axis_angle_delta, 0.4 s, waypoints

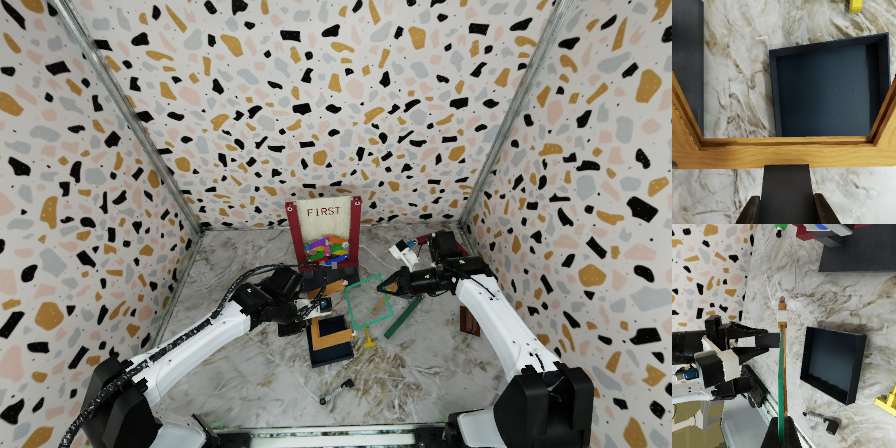R 305 -140 242, 15 84 -51, 23 -54 -81, 2. L 275 72 143, 23 -34 -91, -97 -14 -19, 30. Camera -43 -27 865, 68 0 -73, -2 -100 -2

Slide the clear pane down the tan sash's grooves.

right position: 0.2 0.2 -0.1; rotation: 0.76 -0.58 0.29 0.1; gripper: 0.0
left position: 0.0 0.0 0.0; gripper: 1.8
